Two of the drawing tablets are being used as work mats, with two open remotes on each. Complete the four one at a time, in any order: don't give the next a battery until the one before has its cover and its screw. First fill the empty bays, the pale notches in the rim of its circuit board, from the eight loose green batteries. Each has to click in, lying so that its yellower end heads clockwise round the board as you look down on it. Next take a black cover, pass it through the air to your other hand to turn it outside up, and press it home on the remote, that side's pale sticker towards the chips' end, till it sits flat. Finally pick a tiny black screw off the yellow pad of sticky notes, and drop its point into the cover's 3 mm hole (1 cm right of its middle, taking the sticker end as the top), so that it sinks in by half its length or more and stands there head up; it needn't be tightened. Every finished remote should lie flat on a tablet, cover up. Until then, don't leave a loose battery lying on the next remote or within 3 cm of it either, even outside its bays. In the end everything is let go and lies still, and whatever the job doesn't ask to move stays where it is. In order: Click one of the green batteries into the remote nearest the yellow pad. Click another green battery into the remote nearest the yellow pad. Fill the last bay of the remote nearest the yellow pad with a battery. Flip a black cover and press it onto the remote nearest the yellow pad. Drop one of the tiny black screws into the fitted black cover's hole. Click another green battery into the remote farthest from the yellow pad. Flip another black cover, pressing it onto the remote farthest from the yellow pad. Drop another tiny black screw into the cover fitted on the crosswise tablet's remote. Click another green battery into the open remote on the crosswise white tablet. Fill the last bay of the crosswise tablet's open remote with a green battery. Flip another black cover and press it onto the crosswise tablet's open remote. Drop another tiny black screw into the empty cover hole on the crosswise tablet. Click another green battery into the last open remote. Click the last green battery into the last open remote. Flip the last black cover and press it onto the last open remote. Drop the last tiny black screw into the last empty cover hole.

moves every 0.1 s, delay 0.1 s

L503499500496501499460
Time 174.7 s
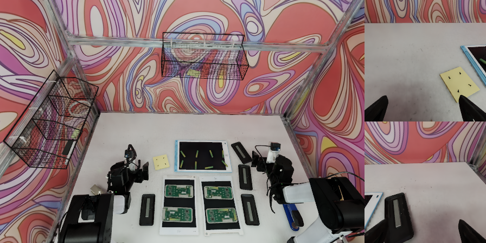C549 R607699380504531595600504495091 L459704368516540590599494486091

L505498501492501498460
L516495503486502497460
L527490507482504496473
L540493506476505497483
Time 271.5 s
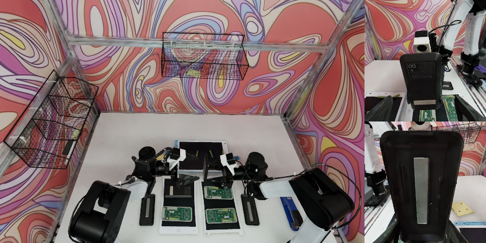C549 R532679343400501500500507600058 L523669343600497501501500400079

R498493500504499502490
R499497499
hold
hold
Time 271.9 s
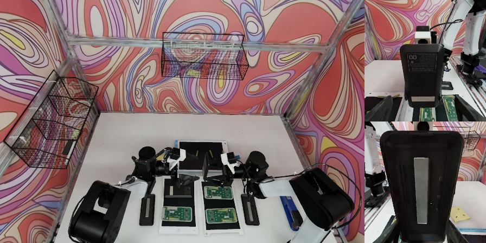C549 R531676343400499499499502600058 L523669343600497501501500400079

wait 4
L508500500
L515499501
L521500501
L525502501
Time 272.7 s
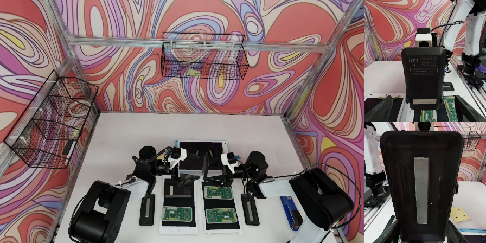C549 R531676343400499499499502600058 L524668344600497501501501400079

L520506501497499501500
L515508502497499501500
L509508502497498501500
L507508502
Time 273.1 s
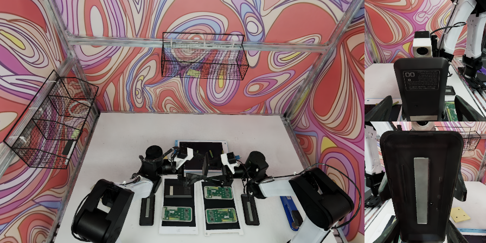C549 R531676343400499499499502600058 L529667344600497501501501400079

L506507501
L505507500
L505507499
L505507499
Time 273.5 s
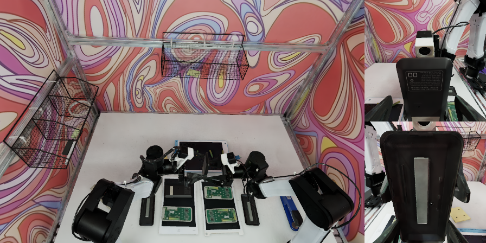C549 R531676343400499499499502600058 L529668344600497502502501400079

L504506499
L502504500
hold
hold
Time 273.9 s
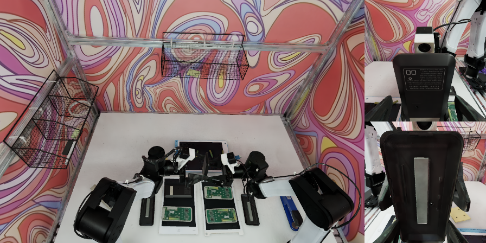C549 R531676343400499499499502600058 L530669344600498502502499400079

hold
L501500499
L502501499
L501501499
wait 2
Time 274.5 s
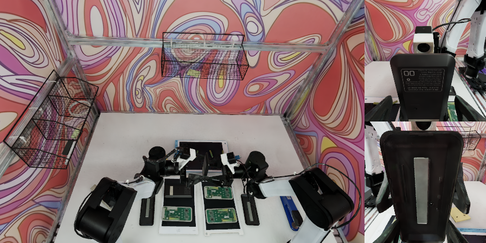C549 R531676343400499499499502600058 L531669344600498502502499400079

hold
L500500500499500500460
L500500500500500500460
L500500500500500500460
L500500500500500500460
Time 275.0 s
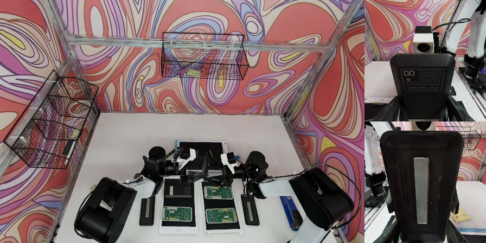C549 R531676343400499499499502600058 L531669344600498502502499400058

L500500500500500500460
L500500500500500500460
R500500500500501500523
R500500500500500500523
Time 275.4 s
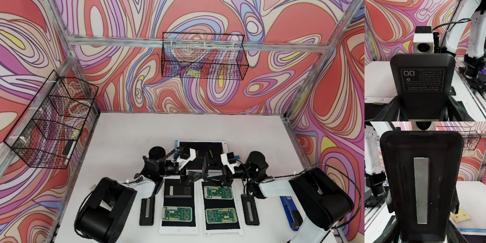C549 R531676343400499499499502600059 L531669344600498502502499400058

R503500500500500500520 L499500500
R506500499
R515500500 L499502498497499503490
R524500500 L500504497495497505490
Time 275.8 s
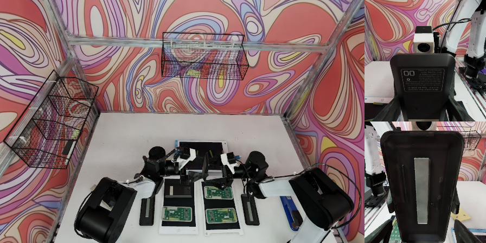C549 R531676343400499499499502600080 L531670344600498502502498400058

R536501499496506498500 L502510492491495511490
R542502496492511496500 L505511485489493515490
R545502492488516494500 L506516480488493520490
R546504493485519492500 L506524480487493524490
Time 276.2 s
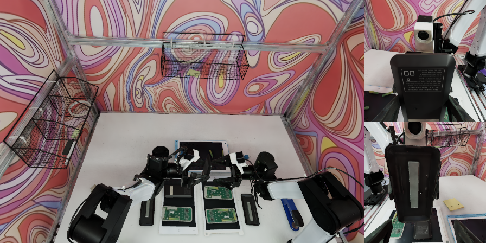C549 R542677344400501507507508599080 L532673341599509506507488401058

R543513494481521490500 L505533480487493529490
R541520495478522488500 L504536480488494533490
R538526494476522487500 L503538476490496538490
R537530493475522486500 L502540473492498542490
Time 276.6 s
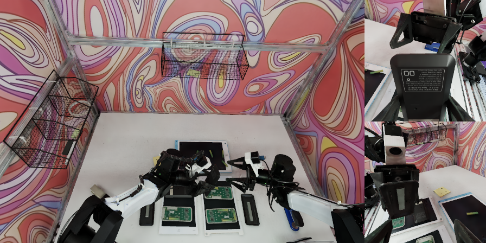C549 R555675343404510527528518594080 L537681334593536507516478404058

R538533491474522485500 L500544470495502548490
R539535490473523484500 L497552468496505553490
R542534489471524482500 L492560468499509559490
R544530489471526480500 L487561467502513563490
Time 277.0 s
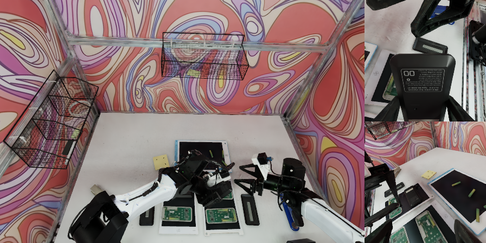C549 R566681342415530543552532579080 L543691325569572502521483404058

R549529488469529475500 L482551473504516558490
R554532485466531470500 L477540480505516552490
R558535482463531464500 L472526488505513540490
R560536479462531460500 L473515494504510530490
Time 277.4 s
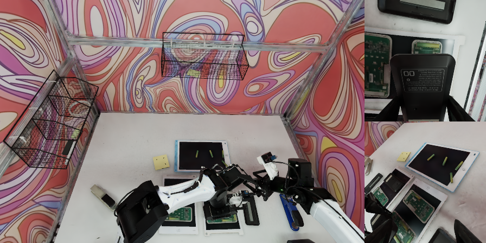C549 R579686341439560552578534552080 L547706317524597498510496401058

R554534478464527460500 L476506497502506519490
R546530477468522462500 L481501498500504512490
R536521480476515469500 L486499497499503508490
R528512484483511476500 L490498496499502505490
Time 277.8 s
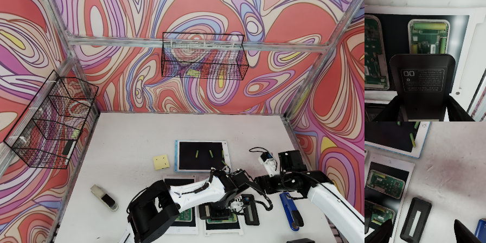C549 R591694338478591536596514525080 L543709317507600501505501400058

R520505487490507485500 L493499496499502504490
R513501490494505491500 L493499496498502504490
R509500493497504495500 L494499496498502503490
R505499495498502497500 L497500497
